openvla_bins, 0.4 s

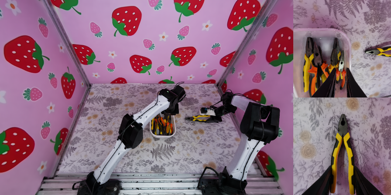R 414 145 874, -43 49 76, 4 -83 56, 51. L 151 103 820, 16 44 88, 99 -3 -17, 23. Camera 797, -1 -64 -77

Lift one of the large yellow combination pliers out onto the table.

127 129 128 128 127 128 28 128 128 128 128 129 128 63
